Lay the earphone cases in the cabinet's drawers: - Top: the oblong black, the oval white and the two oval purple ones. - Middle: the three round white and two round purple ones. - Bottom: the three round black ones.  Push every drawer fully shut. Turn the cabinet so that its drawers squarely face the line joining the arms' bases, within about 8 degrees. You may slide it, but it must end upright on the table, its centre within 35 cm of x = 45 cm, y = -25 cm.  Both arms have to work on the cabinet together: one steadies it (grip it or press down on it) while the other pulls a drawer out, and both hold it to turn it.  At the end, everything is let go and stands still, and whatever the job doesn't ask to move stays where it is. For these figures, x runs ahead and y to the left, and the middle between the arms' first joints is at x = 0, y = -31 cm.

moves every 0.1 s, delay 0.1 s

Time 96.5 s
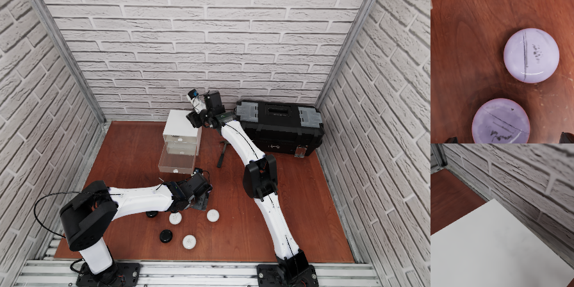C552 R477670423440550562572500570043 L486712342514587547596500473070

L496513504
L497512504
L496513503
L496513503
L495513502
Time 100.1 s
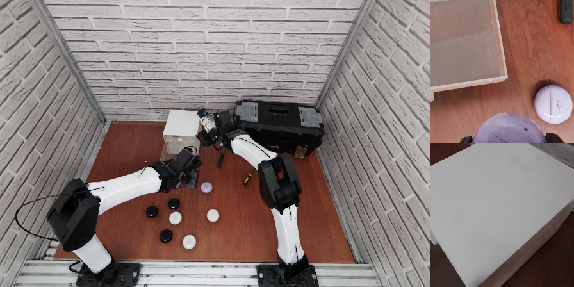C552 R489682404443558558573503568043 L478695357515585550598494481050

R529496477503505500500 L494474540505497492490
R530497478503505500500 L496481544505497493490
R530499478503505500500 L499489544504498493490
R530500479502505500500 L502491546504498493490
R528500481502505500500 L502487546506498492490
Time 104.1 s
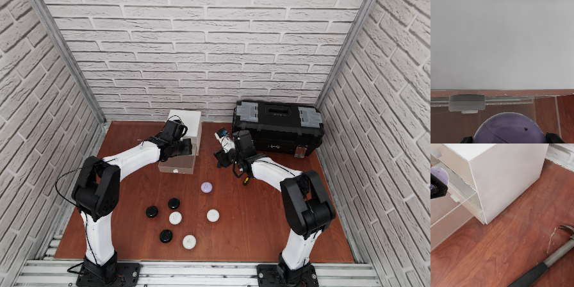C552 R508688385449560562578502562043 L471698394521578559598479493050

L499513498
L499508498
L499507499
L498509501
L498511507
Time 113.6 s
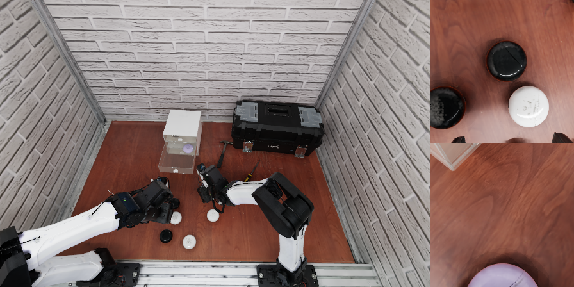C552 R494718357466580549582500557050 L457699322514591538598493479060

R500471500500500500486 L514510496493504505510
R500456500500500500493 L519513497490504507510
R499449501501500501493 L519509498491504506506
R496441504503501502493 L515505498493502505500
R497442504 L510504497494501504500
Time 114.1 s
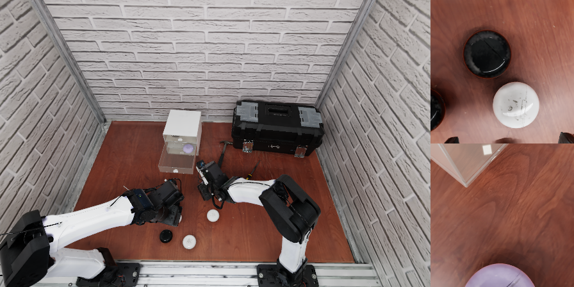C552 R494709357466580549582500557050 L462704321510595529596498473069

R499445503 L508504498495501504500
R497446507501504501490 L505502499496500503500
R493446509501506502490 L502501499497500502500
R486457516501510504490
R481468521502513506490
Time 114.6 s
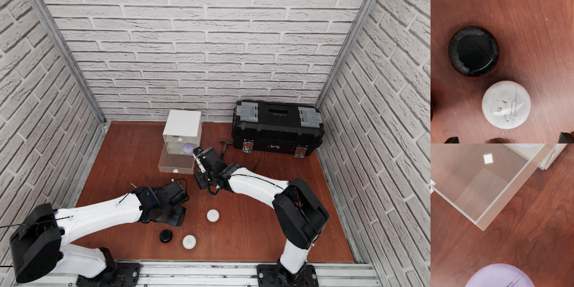C552 R490691362466578552584501554050 L464705320508596525596500472069

R476484524501515507490
R474497525500517507490
R473497527501518507490
R471490530503519509490
R470484532505519510490
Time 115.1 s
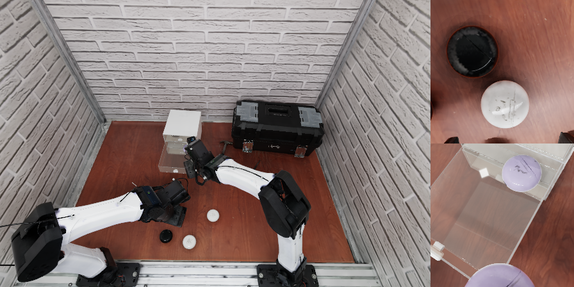C552 R479691372469576557592508539050 L465705320507597524596500472069

R470483533505519511490
R471485533505519511490
R471487532504519510490
R473488529504519509490
R477489525503517508490
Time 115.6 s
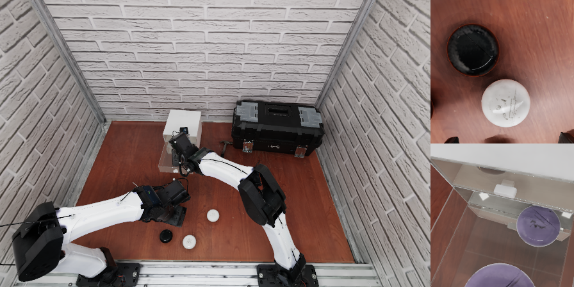C552 R466689386473569567596518521050 L464705320507597524596500472069

R484491518502515506490
R489492515502513505490
R492492512502512504490
R492493510502510503490
R492493507501509502490
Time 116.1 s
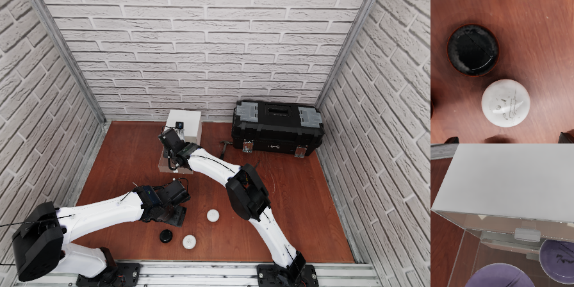C552 R460689393477566572596525508050 L464705320507597524596500472069

R493493506501507502490
R496493504501506501490
R497494503501506501490
R496494504502507501490
R494494504502506502490
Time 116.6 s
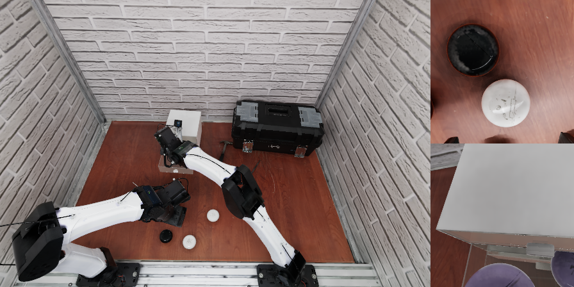C552 R458688396479565573596528503050 L464705320507597524596500472069

R496494501502505501490
R499494499501504500490
R500493499501503499490
R500492500502503500490
R500493499502503500490
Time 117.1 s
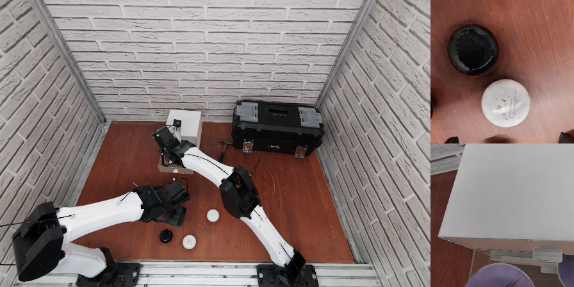C552 R457689396480565574596529501050 L464705320507597524596500472069

R500494499501503500490
R500494499
R499495499
R501498500
hold
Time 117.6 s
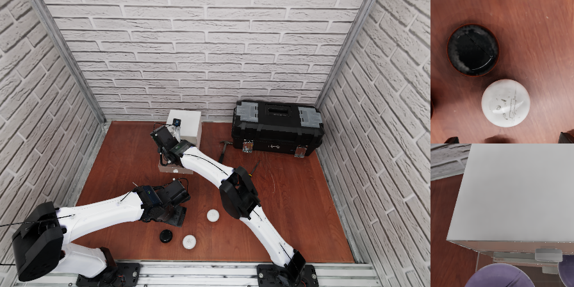C552 R456687396481564575596529499050 L464705320507597524596500472069

hold
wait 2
R499503501500498499490 L500503501
R499506502500497498490 L501506502
R498515502500496498490 L501514504
R498524503499495497490 L501522505
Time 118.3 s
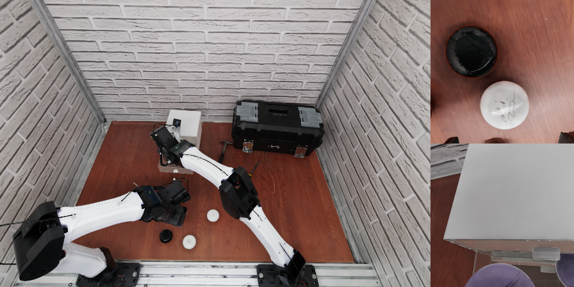C552 R457688396482564575596528499050 L465706320507597524596500472069

R497532503499495498490 L500528505
R498537503499496498490 L497531504
R498528502500496499490 L498522502
R497520503500497500490 L499518502
R497512504501497502490 L499516501
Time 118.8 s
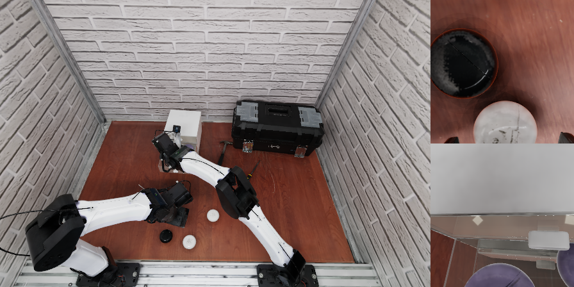C552 R457698396483566573597525501050 L466714322506597524596500473069

R497506504501497502490 L497516499
R498505503501497502490 L495515498
R499505505 L495510498
R500506508 L495508498
R500506510 L494507497
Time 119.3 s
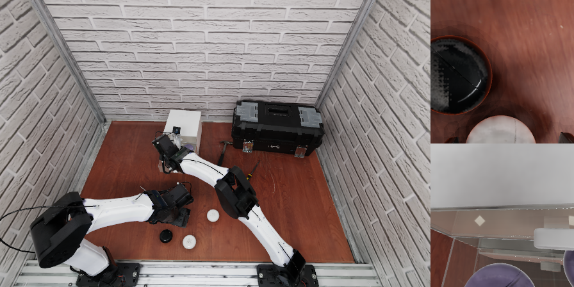C552 R456699396481565573597526502050 L467717323508596525596499473069

R500506512 L493507496
R500503514 L493507495498501502500
R499500514 L493507495498501503500
R499498510 L494506496
R499499509 L496504497
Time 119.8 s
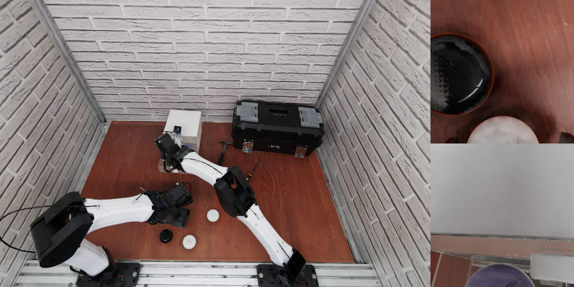C552 R456701400481565574596527502050 L466718323507597524596500473069

R500502508 L497502498
R500503507 L498501499
R501503504
R501503502
R500501502
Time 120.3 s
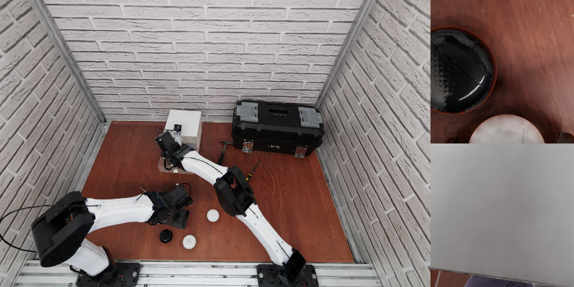C552 R456701402480564574596527502050 L466719322506597524596500472069

hold
hold
hold
hold
hold
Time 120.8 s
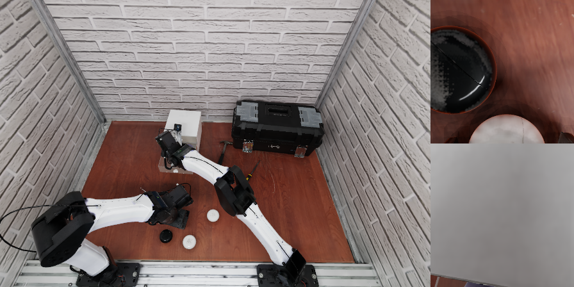C552 R456701402479565573596527504050 L466719322506597524596500472069

hold
hold
hold
hold
R500500500500501500514 L500500500501500500493
R500500500500501500511 L500500500501500500493
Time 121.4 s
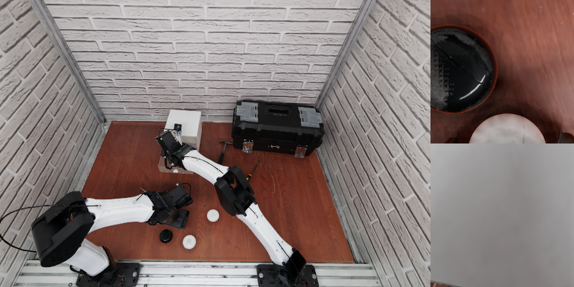C552 R456701402479565573596527504052 L465719322506597524596501472067

R501500500500501500508 L500500501501500499486
R502502500 L500500501501500499486
R502500496 L501499501501500499486
R502497492 L502498502501500499486
R503486487 L502498502501500499486
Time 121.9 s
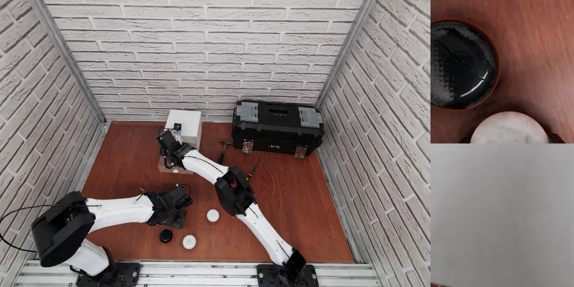C552 R456701402479565573596527504061 L465719322506597523596501472050

R505473483 L502498502501500499486
R506451483501500500500 L502498502501500499493
R508436483 L502498502501500499493
R518438485502498501500 L501498502501500499493
R527449485501497500500 L501498501
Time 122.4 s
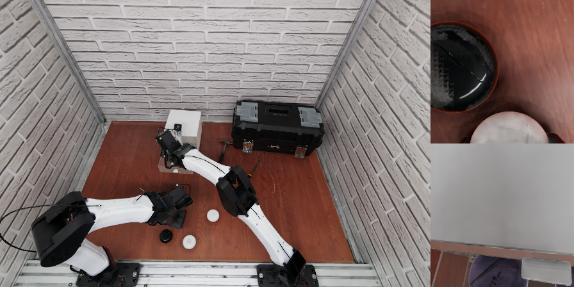C552 R458695398480567571597524504061 L465719322506597524596501472050

R537468484500495498500
R539480485499493498500
R541485489500492498506
R537482490501491500506
R533477489503490501506
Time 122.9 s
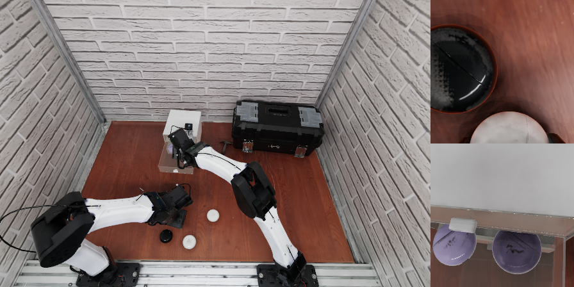C552 R475694391482573566598517508066 L465719322507597524596500472050

R533477488502490501500
R533478488503489501500
R533478489503489501500
R532480486503489500500
R529481485502489500500
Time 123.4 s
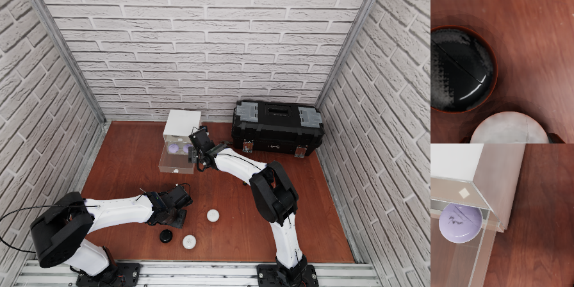C552 R492694387480577561598513516068 L465719322507597524596500472050

R521484478502489500505
R515487472502489500505
R508491464502489499500
R502493460501489499500
R498493458502489499500 L500493500
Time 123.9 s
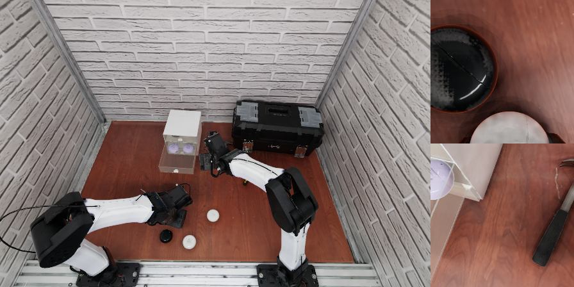C552 R502696376479580556597509524072 L465719322507597524596500472050

R496494456501489500500 L500485500
R497495457501490500500 L500471502500502501490
R498495459501491500500 L501459505500503501490
R498494470502493501500 L502463506500503501490
R499495468502493500500 L500469512500508503490
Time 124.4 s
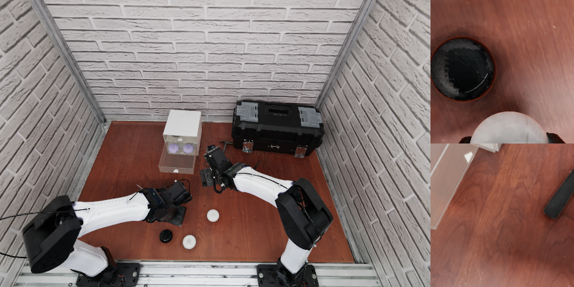C552 R502698360476583551594506534072 L467708324510596527596499471050

R500497465501493500500 L497476517500514505490
R501499458501492499500 L499479527501520506490
R502500456500492498500 L503481533501525506490
R504501456500493498500 L506485534501529506490
R506503456500493497500 L508488533500531506490
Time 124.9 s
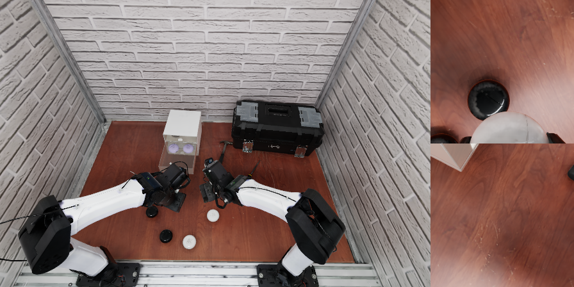C552 R501701345474584547590504543072 L466699336510595530589505454050

R508506455499494496500 L509487533501532506490
R509507455498494496500 L510486534501532505490
R510507457498495496500 L510486534502532505490
R511507458498496497500 L510487534501532505490
R510505466498497497500 L511487534501533505490
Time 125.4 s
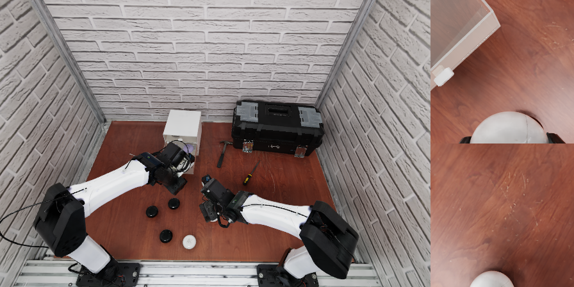C552 R502704329474587542585500553072 L467692352513594532568515428050

R509504474 L511488534501533504490
R508501486 L511488533501533504490
R508500491 L511489532501532504490
R507499494 L512490533500532504490
R507498494 L511492532500532504490
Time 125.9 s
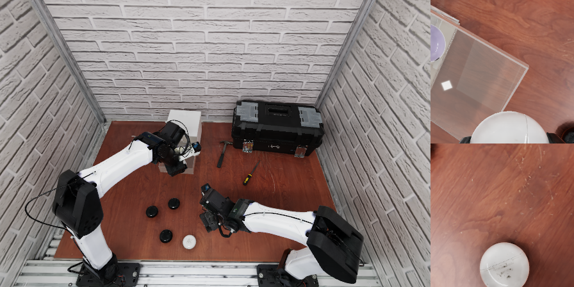C552 R503705324475588540584499554072 L470685368518593532538524411050

R506498494 L510499531500531503490
R506498494 L509506526499529503490
R505499496 L509510518498524502490
R503500498 L510512514497521501490
R502501499 L510512511497518500490
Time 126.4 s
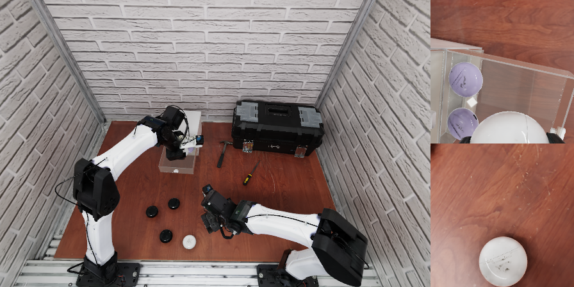C552 R504705322475588541584499554072 L471684380521593530509528405050

L510511511498516499490
L509511509497513499490
L509511508497512498490
L509509506497509498490
L508510505497508498490
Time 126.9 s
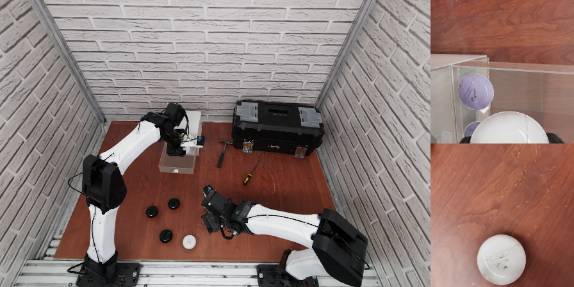C552 R504705322475588541585499553072 L472685385522593528496530405050

L508510505497508498490
L508510507497508497490
L507510505496507497490
L507509502496505497490
L507508500496504497490
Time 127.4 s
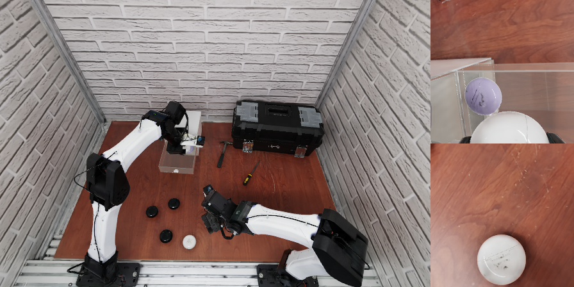C552 R504705322475588541585499553072 L472686388523593528489531405050

L508508499496503497490
L508507499496502496490
L508508499496502496490
L507508499496502497490
L504505499497501498490
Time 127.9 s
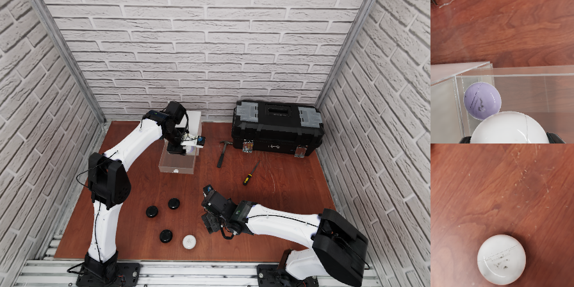C552 R504705322475588541585499553072 L473688387525594525487528405050

L502501499
hold
L500498500
L499498500
hold
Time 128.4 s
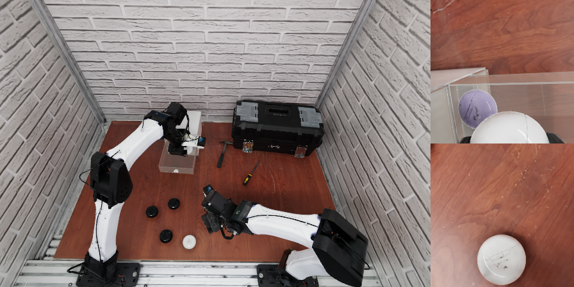C552 R504705322475588541585499553073 L474689387527594523487527405050

L499498501
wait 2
L500498500
hold
R499503501 L500502502
R498507502 L499505503502500499490
R496515505 L499514504
R493521508 L499523505502501499490
R493519508 L500517504502501498490
R493517508 L502514505503501498490
R493513508 L503514505504501498490
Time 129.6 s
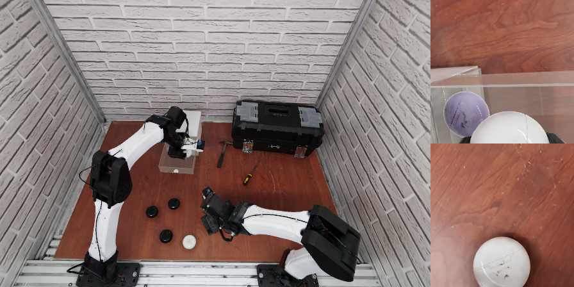C552 R504710323476588540584498553073 L473695388526594522487526404050

R493515507 L503516503503501498490
R495515506 L503514502503501498490
R496514506 L503508503503501498490
R496512506 L503505504503501498490
R497513505 L503504503503501499490
